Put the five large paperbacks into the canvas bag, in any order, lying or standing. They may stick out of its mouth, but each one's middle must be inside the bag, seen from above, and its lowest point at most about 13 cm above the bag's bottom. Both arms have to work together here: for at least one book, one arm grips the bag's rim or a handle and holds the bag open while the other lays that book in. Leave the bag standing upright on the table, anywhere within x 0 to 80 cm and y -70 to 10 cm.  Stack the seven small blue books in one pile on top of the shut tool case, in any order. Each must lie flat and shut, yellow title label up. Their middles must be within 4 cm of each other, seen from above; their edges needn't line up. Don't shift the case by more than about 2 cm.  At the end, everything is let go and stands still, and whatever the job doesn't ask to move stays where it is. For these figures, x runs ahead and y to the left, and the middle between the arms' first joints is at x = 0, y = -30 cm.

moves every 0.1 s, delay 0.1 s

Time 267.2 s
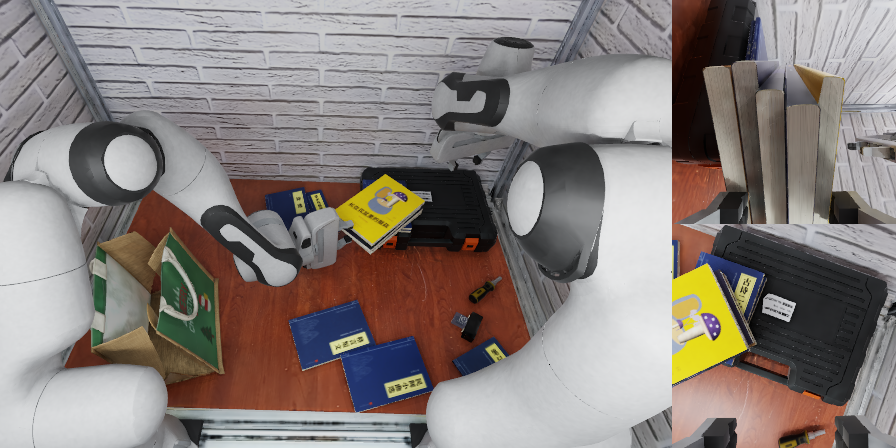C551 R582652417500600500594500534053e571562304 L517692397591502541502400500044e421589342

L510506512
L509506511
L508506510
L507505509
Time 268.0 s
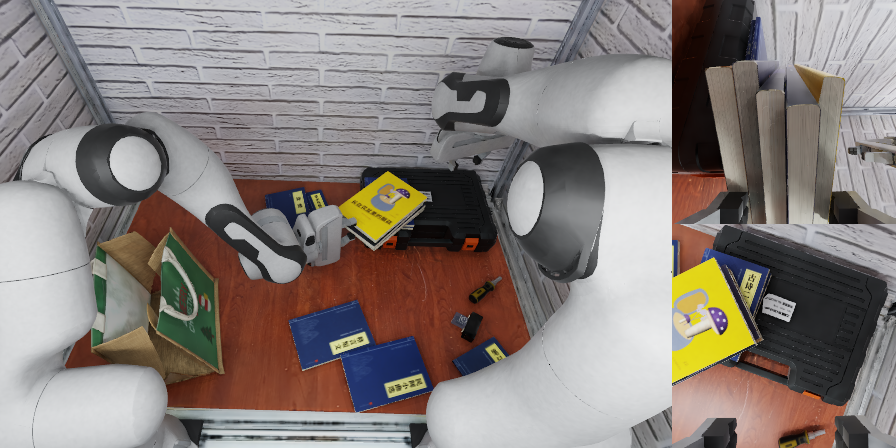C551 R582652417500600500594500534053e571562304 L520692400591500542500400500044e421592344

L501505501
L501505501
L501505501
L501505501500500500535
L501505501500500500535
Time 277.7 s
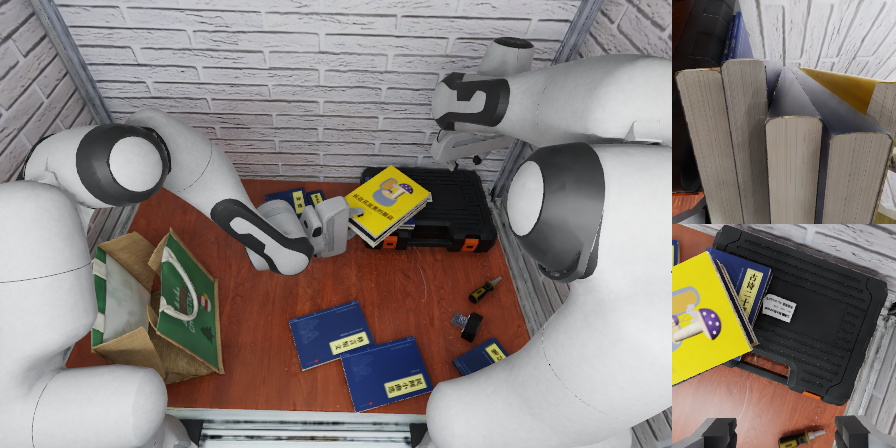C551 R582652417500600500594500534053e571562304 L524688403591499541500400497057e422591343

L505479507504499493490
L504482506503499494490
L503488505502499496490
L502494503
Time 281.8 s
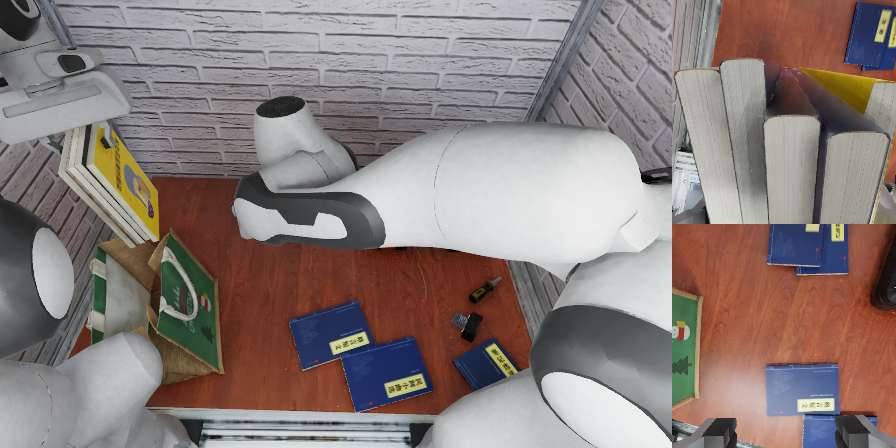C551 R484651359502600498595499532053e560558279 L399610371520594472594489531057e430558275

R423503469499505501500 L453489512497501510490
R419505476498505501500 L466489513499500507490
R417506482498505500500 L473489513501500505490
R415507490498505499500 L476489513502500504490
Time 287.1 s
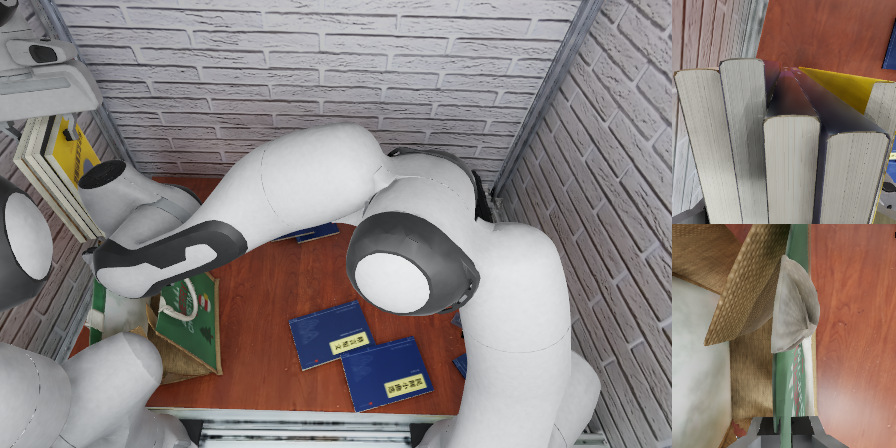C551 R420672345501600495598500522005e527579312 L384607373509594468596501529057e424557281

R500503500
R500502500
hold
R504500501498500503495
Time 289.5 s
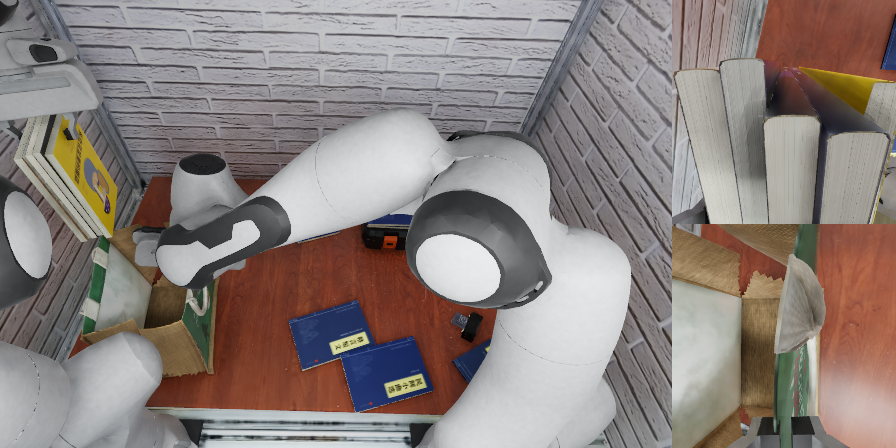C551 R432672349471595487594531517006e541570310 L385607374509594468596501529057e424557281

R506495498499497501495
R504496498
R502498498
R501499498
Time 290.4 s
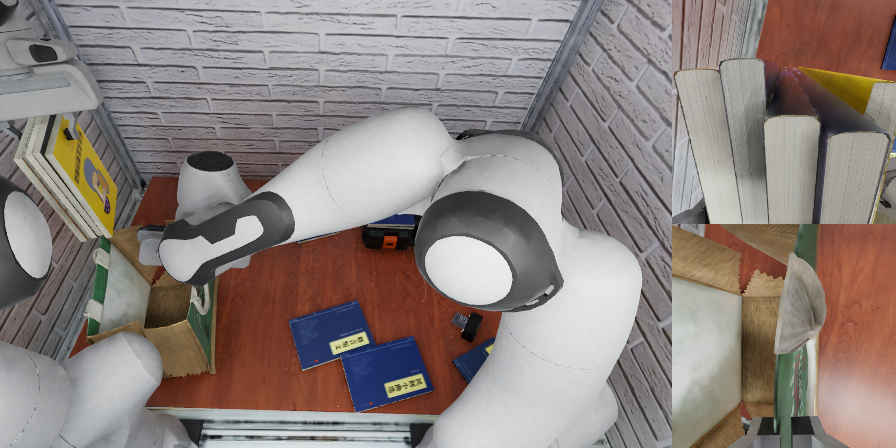C551 R434670349470594486593532519006e543569309 L385607374509594468596501529057e424557281

hold
R499499499500500500514
R498499499500500500514
R498499499500500500513
R498499500
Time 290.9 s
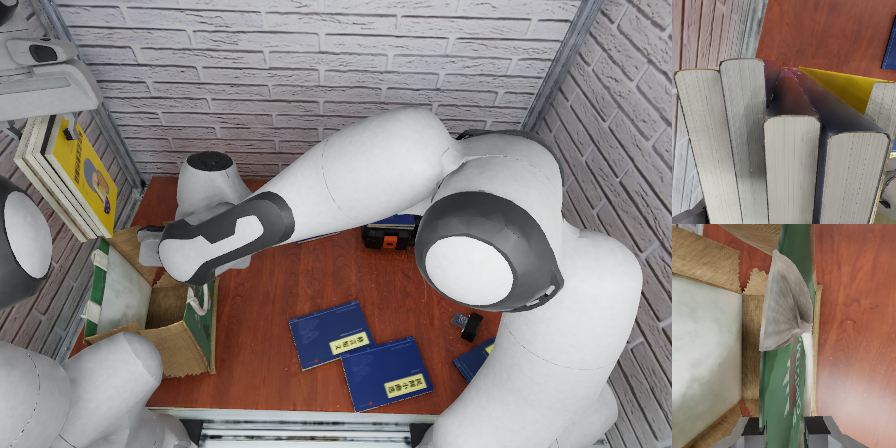C551 R434671349471595485593532519019e543569309 L385607374509594468596501529057e424557281

R499499502
R499499502
R499499502
R499499502
R499499502500500500519
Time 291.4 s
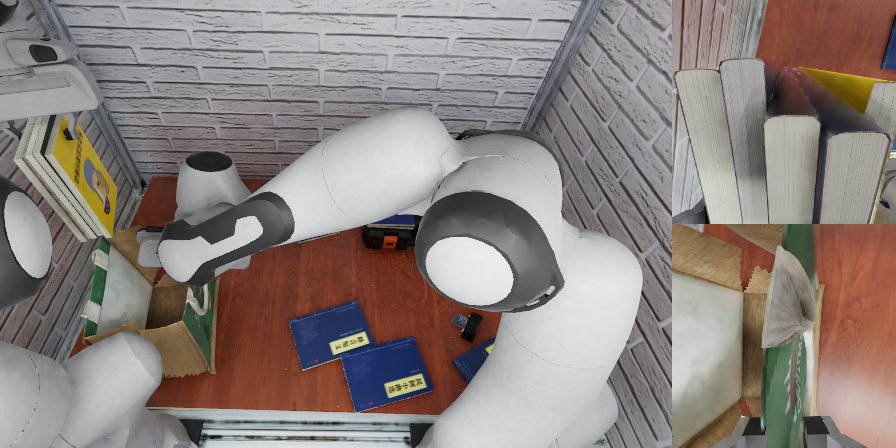C551 R434670348471595485593532519018e543569309 L385607374509594468596501529057e424557281

R499499502500500500519
R499500502500500500511
hold
hold
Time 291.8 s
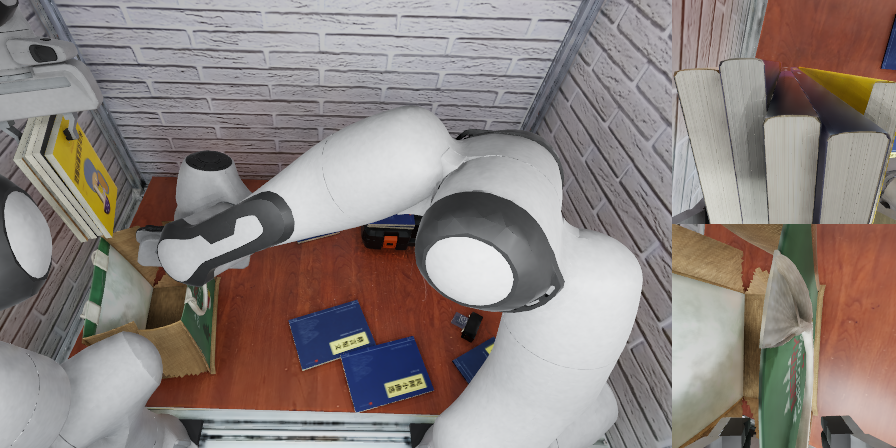C551 R434670349471594485593532519038e543569309 L385607374509594468596501529057e424557281

hold
R499501500500500500518
R499501500500500500518
R499501500500500500511
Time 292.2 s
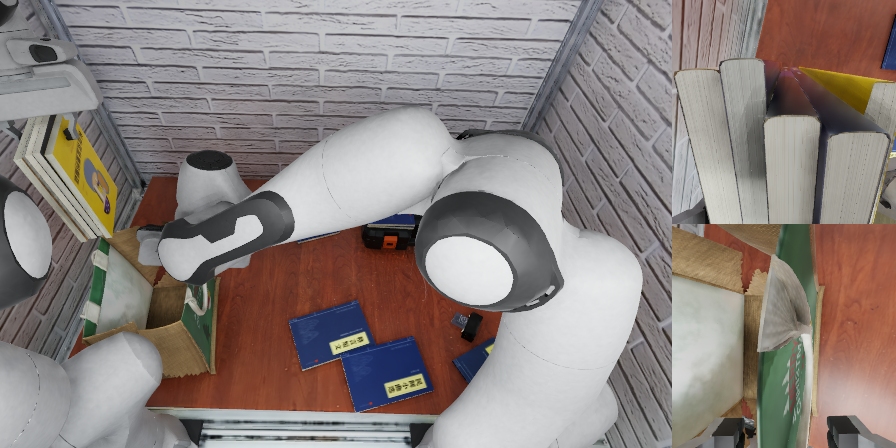C551 R434670349471594485593532519050e543569309 L385607374509594468596501529057e424557281

hold
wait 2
R500501493502501499500
R501501487504503498500
R504501476507505497500
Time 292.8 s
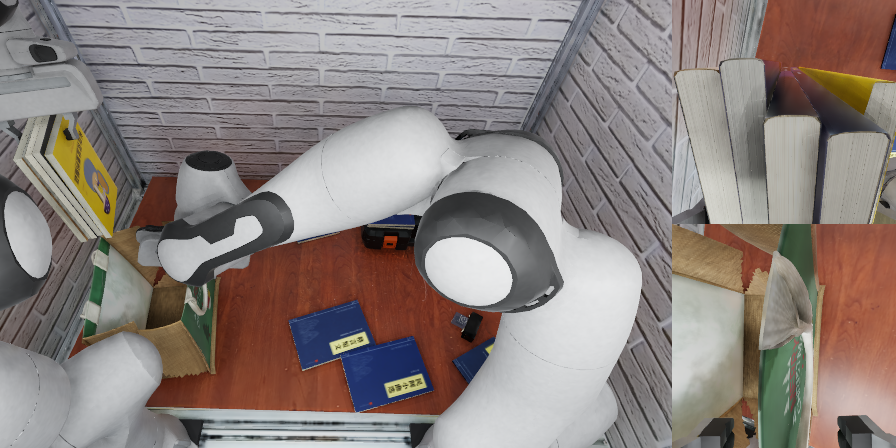C551 R434670348471595485593532519056e542569308 L385607374509594468596501529057e424557281

R508500468510507496500
R513499463513508495500
R516497464513508494500
R517495473512507496500
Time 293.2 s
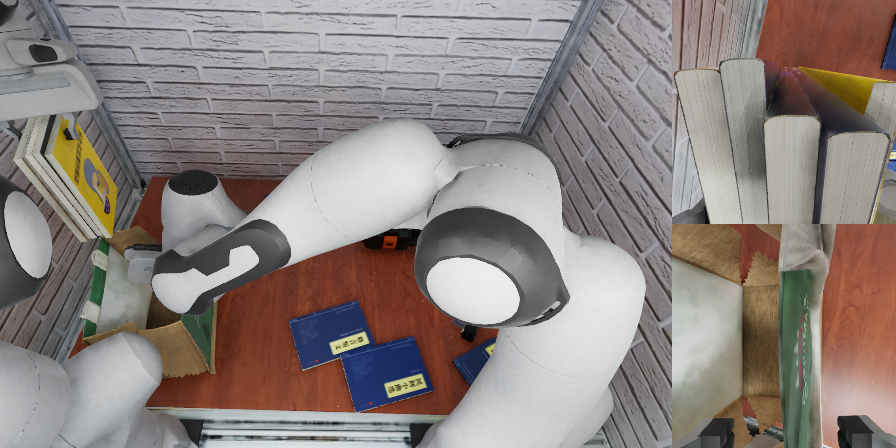C551 R432672339474596492595527516056e541568304 L385607374509594468596501529057e424557281

R517495479510506497500
R516496484510506497500
R515498487509505497500
R513499488508504498500
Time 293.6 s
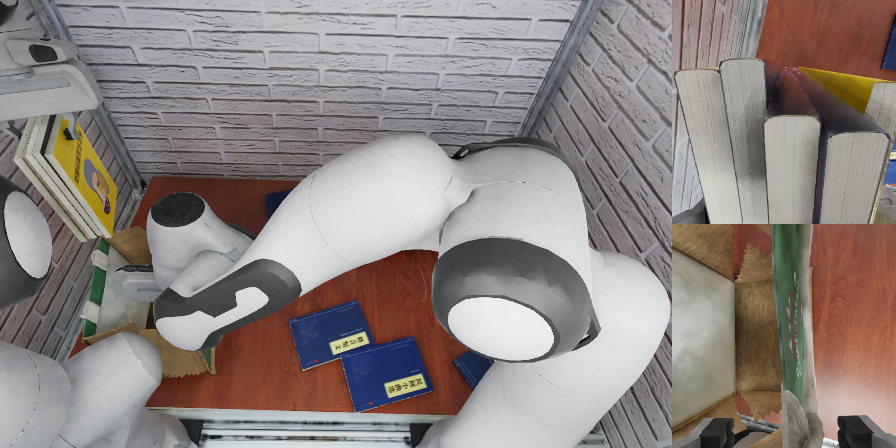C551 R434671332477597500597522513056e542565297 L385607374509594468596501529057e424557281

R511499489507504499500
R511498493506503500500
R510498493506503500500
R511498493506503499500
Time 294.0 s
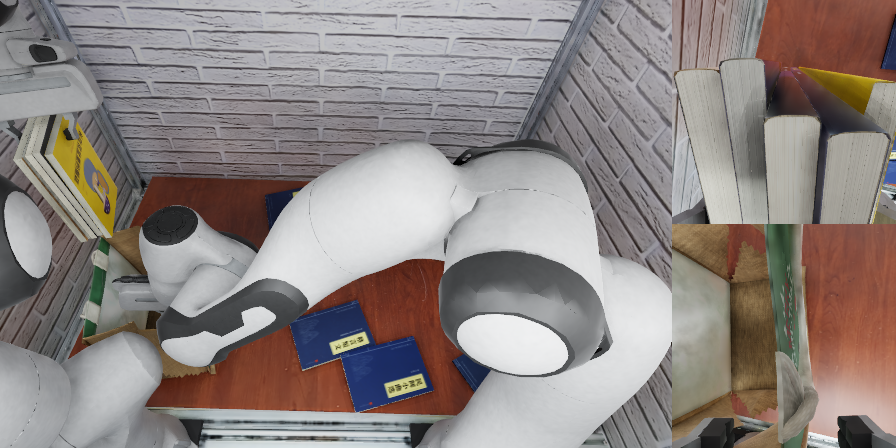C551 R435671329479598504597520511056e542564295 L385607374509594468596501529057e424557281

R511498491506503499500
R510498492505503499500
R510498495505502500495
R510497498504501500495
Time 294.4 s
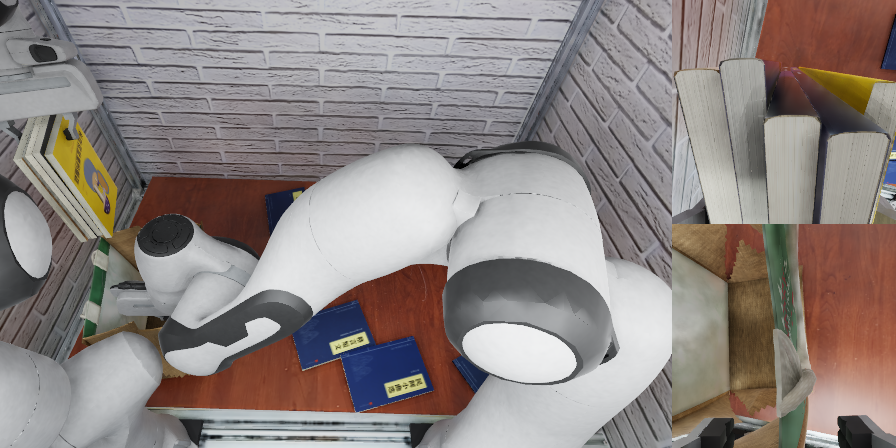C551 R435671326480598507598519510053e543564294 L385607374509594468596501529057e424557281

R510498500504501500494
R509498500504501500494
R509498500504501500495
R508498499503501500494
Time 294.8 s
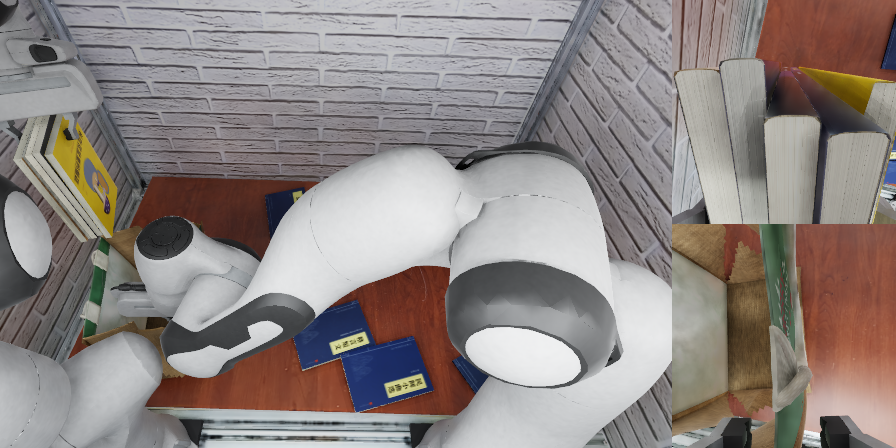C551 R436671326481598508598519510038e543563293 L385607374509594468596501529057e424557281

R506498499502501500494
R503498499501501500494
R501499500501500500494
R499500500500500500494
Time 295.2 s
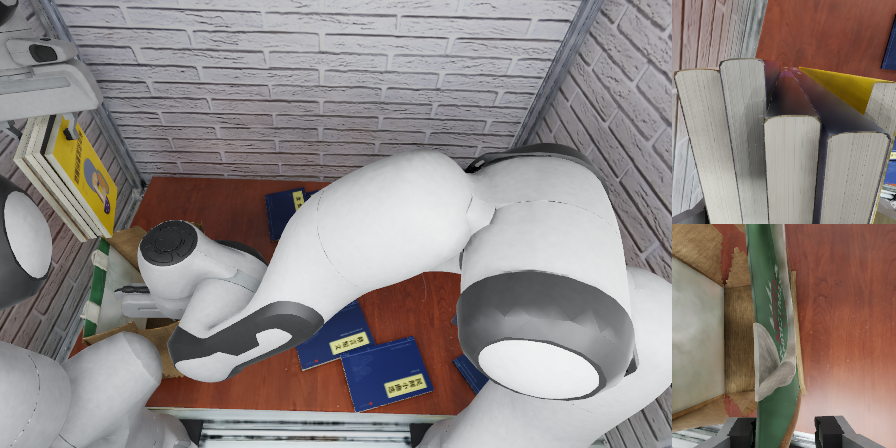C551 R438671326481598510598518509031e544563291 L385607374509594468596501529057e424557281

R498502500499500500494
R498502500499500500494
R498502500499500500494
R498502500499500500495
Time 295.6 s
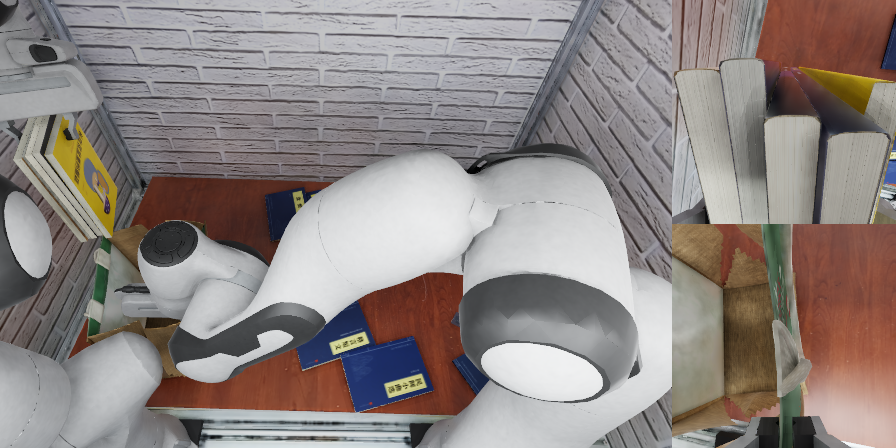C551 R438670326480597511598519510009e545562291 L385607374509594468596501529057e424557281

R498502500499500500495
R498502500499500500495
R498501500
R498501500
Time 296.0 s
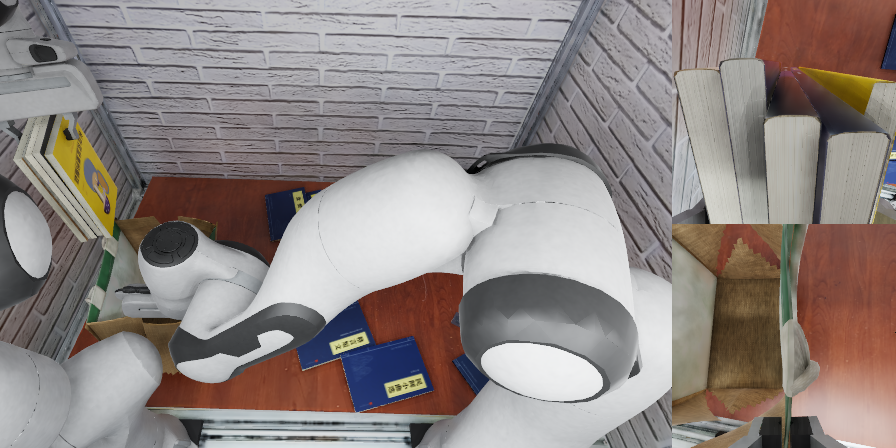C551 R438670326481597511598518509004e545562291 L385607374509594468596501529057e424557281

R498501500
R498501500499500500507
R498501500
R498501500
R498501500
R498501500
R497501500
R498500500
hold
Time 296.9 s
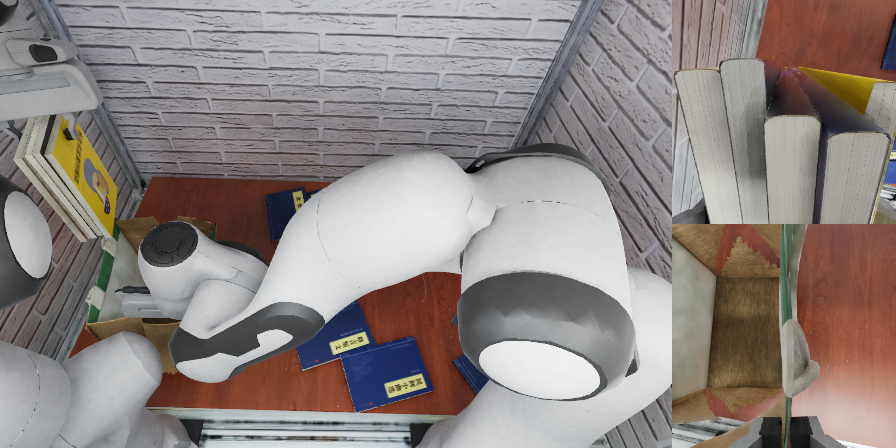C551 R438671326481598511598518509004e544563291 L385607374509594468596501529057e424557281

hold
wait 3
R500500500 L505501496
L511501493500502500490
R499500500500499498500 L523503485500504500490
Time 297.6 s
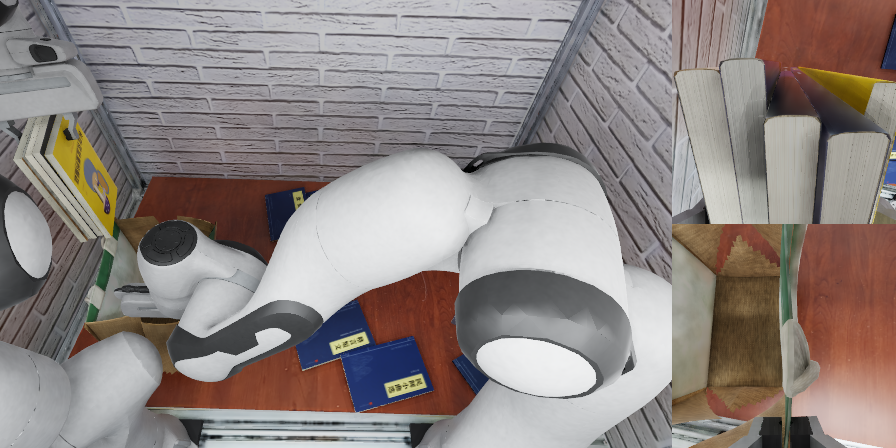C551 R438671326480598510598519509004e544563292 L385607374509594468596501529057e424557281

R498500500 L534505478500507500490
R498500500 L532506478500506500490
R497500500501499497500 L536507474501507501490
R497500499501499497500 L538508471501507501490
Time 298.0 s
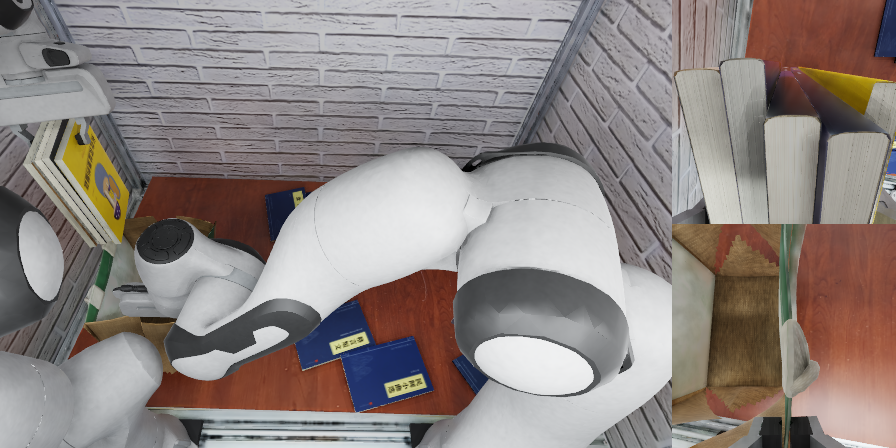C551 R437671326482598510598518509004e544563292 L391606371509594467597500524057e427557278

R497500500501499497500 L534508473501507501490
R496500500502499497500 L535509472501507501490
R497500500502499496500 L533509473501507501490
R497501500502499496500 L531509475501506500490
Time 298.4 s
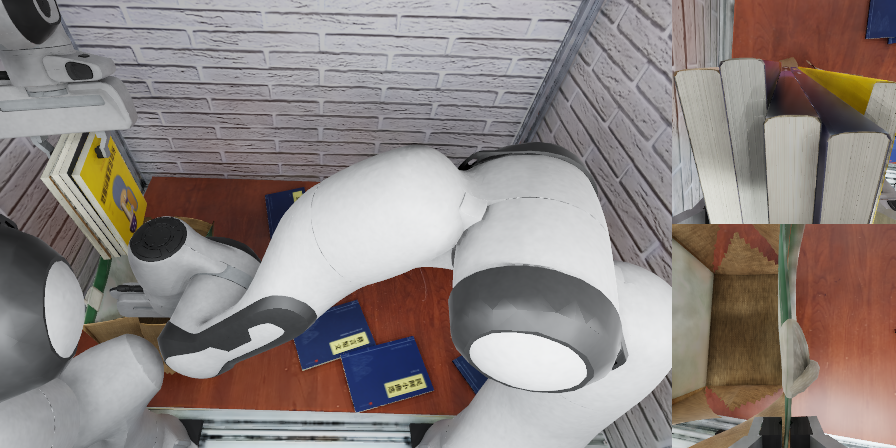C551 R437671326484598509598515509004e543563293 L403607363505594466599500516057e434559269

R498501501503500497500 L522507481501505500490
R498501501503500498500 L518507483501504500490
R499501501503500498500 L515506486501503500490
R499501501503501498500 L514506488501503500490
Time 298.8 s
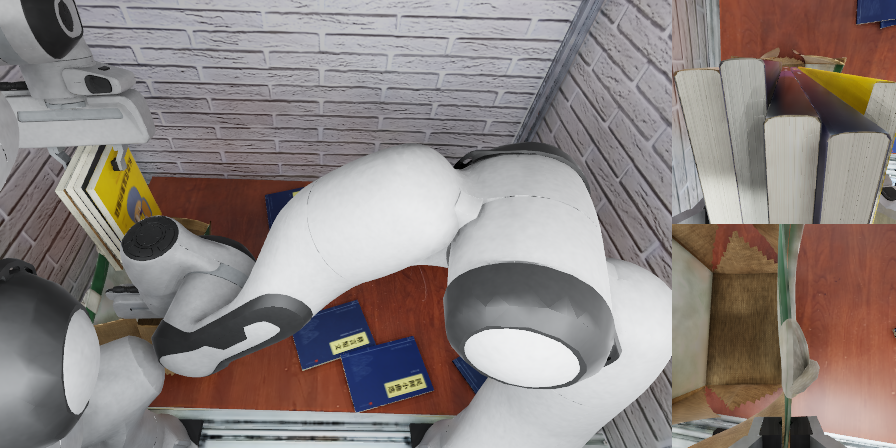C551 R436670325486599508599513510004e542564293 L410608358503594466599500511057e439561263

R499501502503501498500 L513506489
R499501502503501498500 L511505490501502500490
R500501502503501498500 L509505491
R500501502503501498500 L508504491501502500490
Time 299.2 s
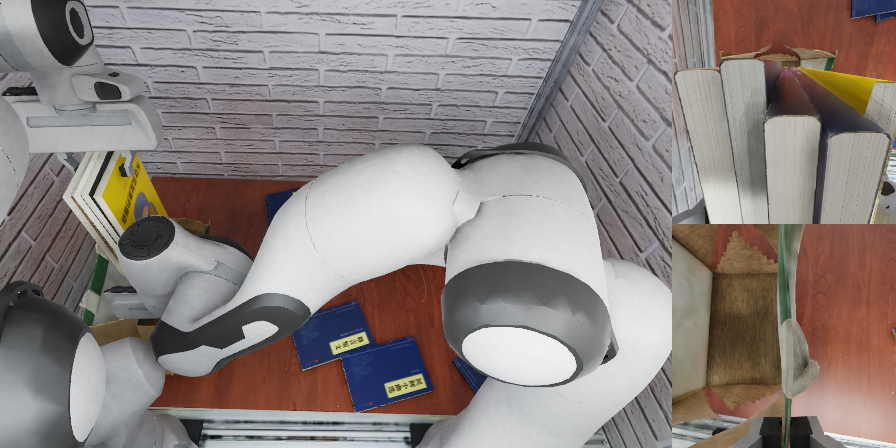C551 R436670325487599508599512510004e542564294 L414609356503594466600500509057e440562260

L508504491
L508504491501502500490
L507504493
R501501501 L504504494
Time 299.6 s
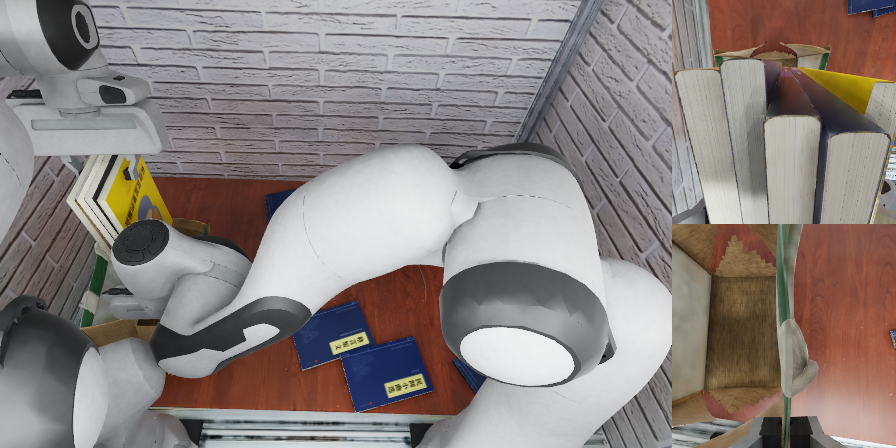C551 R435670325488599511599511509004e542564294 L416609355502594466600500507057e441562258

L502504496
L501504497
L501504497
L501503497
L500503498
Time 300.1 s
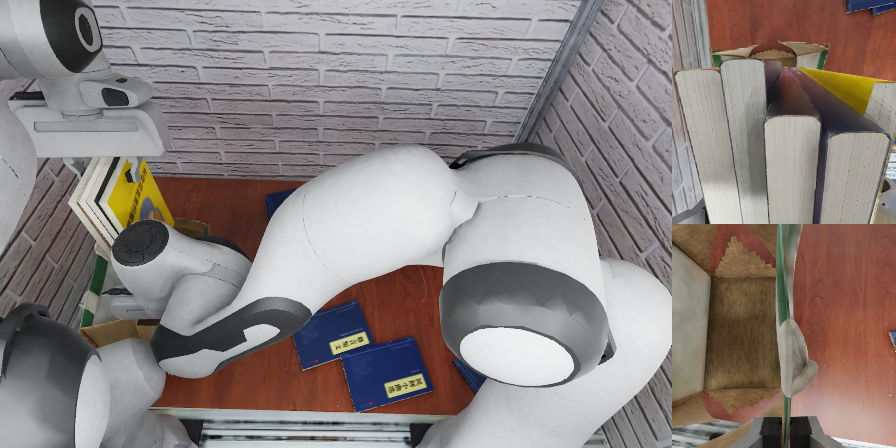C551 R435670326488599511599511509004e542564294 L417609354502594466600501506057e441563257

L500502498
hold
hold
L498500502
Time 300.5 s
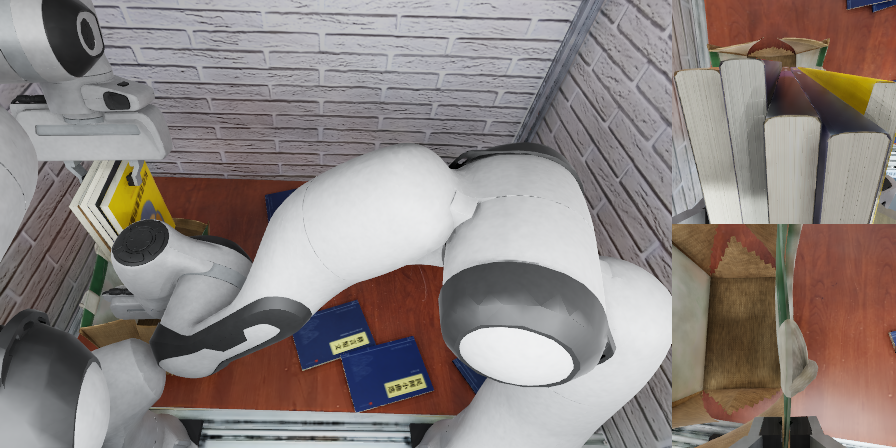C551 R435671326489599511599510509004e542564294 L417610353502594466600501506057e442563256

L499500503
L499500502
hold
hold
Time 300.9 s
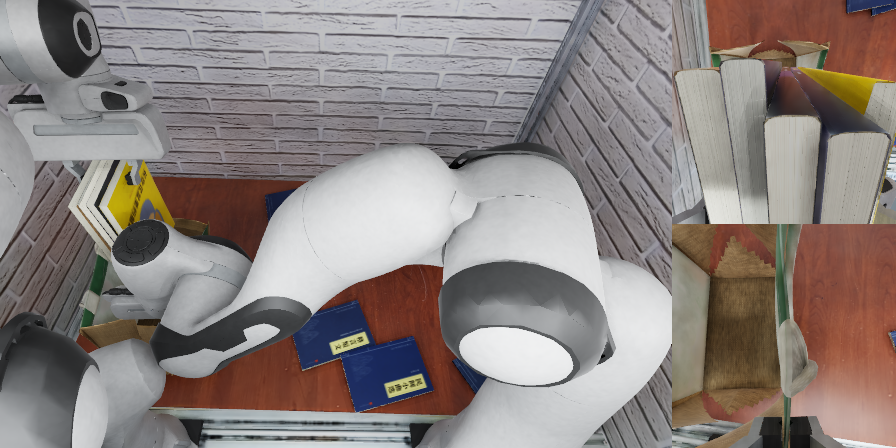C551 R435671326489599511599510509004e541564294 L417610353502595468600500506057e442563256

hold
L497506501
L494512501
L489523500
L484532499
L481538498
L479541498
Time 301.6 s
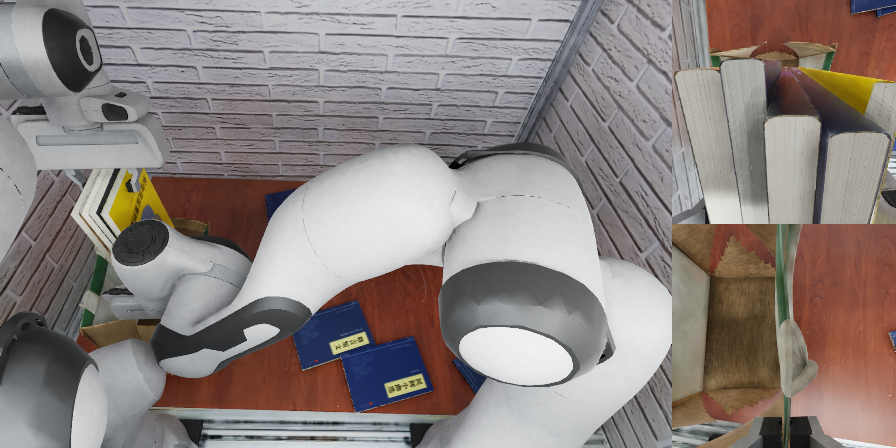C551 R435671326489599511599510509004e541564294 L415614354502595468600500507057e441563256

L481543497
L484544498
L486546498498501501490
L488547499497502501490
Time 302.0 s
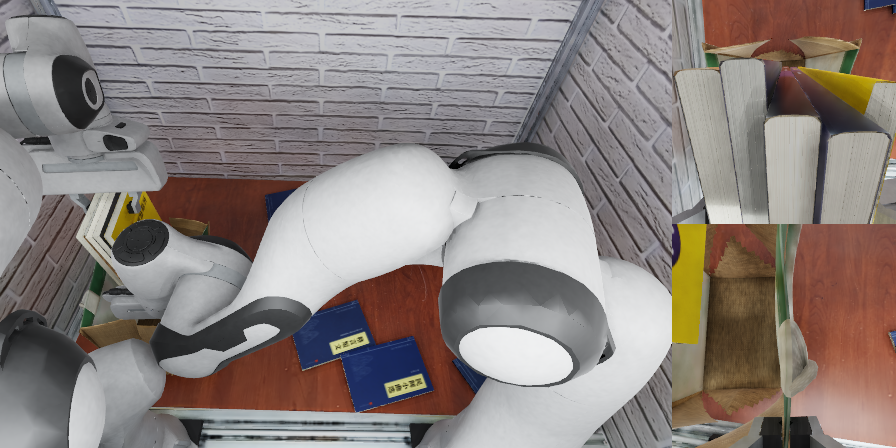C551 R435671326489599511599510509004e541564294 L410627353503595469600499508057e441563256

L490548500497502501490
L493549501497502501490
L495549502497502501490
L498550502496502501490
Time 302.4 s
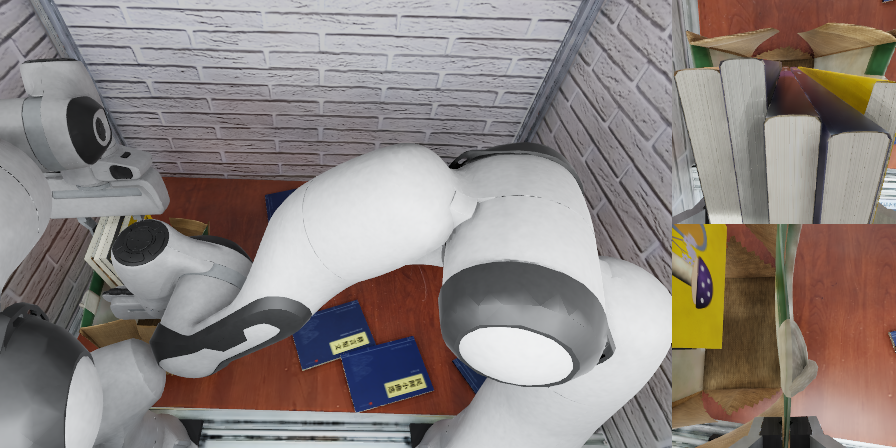C551 R435671326489599511599510509004e541564294 L407643352503595470600499508057e440563257

L499549502496502501490
L500549502496502500490
L499545501497501499490
L497541500497501498490
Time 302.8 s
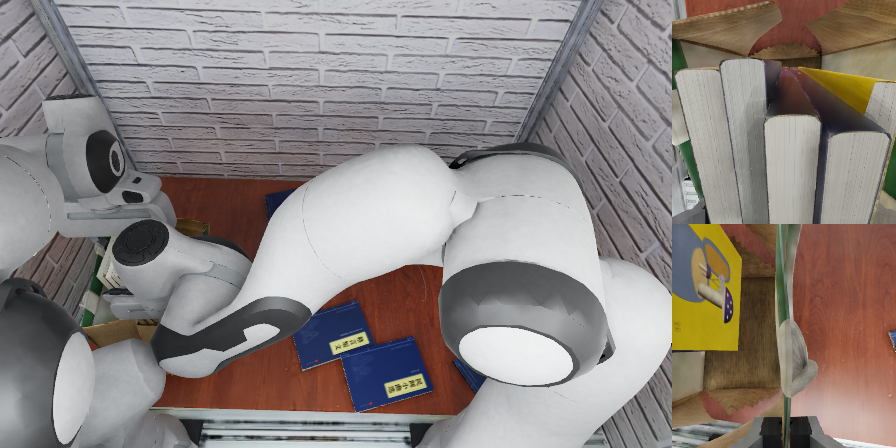C551 R435671326489599511599510509004e541564294 L406656352502595470600500507057e438561261

L498528501497501498490
L496524500497501497490
L494520500497501496490
L494516500497501496490
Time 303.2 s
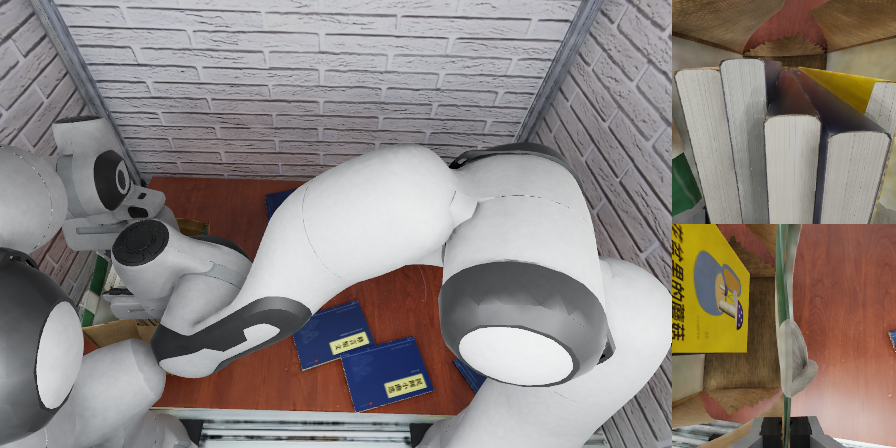C551 R435671326489599511599510509004e541564294 L405664351504595469600498507057e435559266

L492516499497501495490
L492515499498501495490
L493515499498501495490
L494514499498501495490
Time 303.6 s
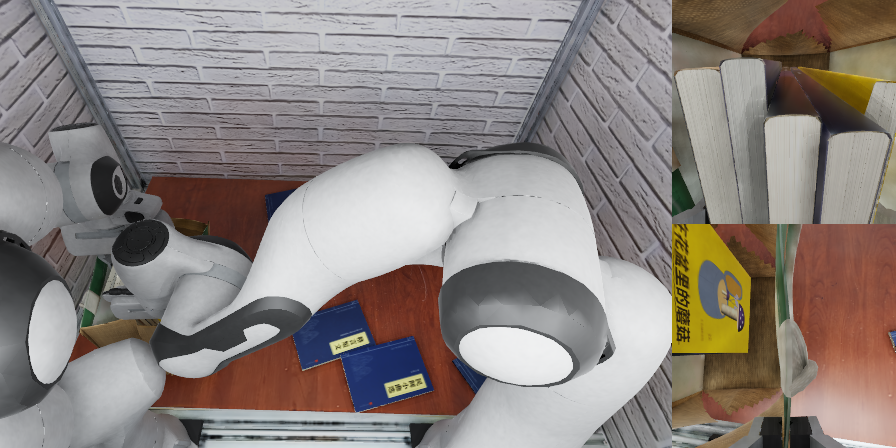C551 R435671326489599511599510509004e541564294 L403668351506595469600495507057e433559269

L496512499498501496490
L496511500498501496490
L496512500498501496490
L496512499498501495490
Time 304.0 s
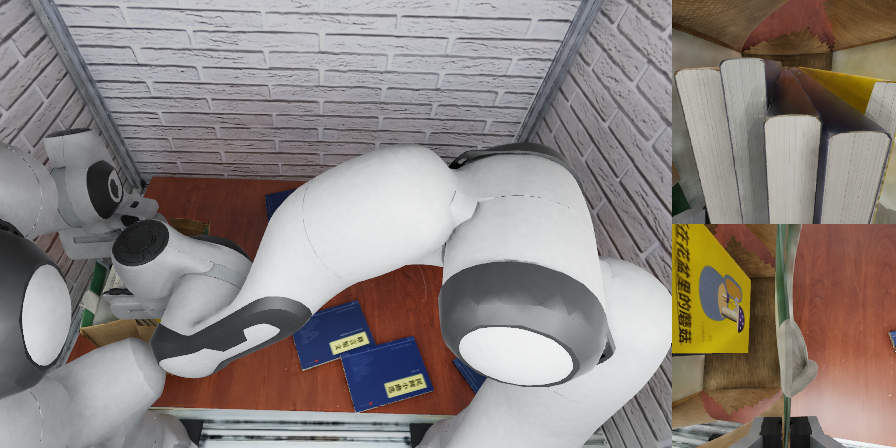C551 R435671326489599511599510509004e541564294 L401671351508595470600493507057e431558271

L497511499497501496490
L499509499497501496490
L500507499498501497490
L500506499498501497490
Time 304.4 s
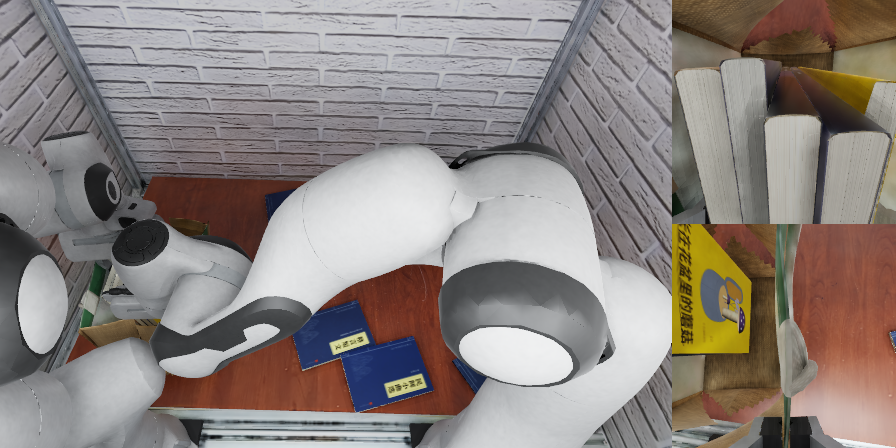C551 R435671326489599511599510509004e541564294 L401672351510595469599492507057e431558272

L500506499498501497490
L500506499498501497490
L500506499498501497490
L500506500498501498490
L500504500
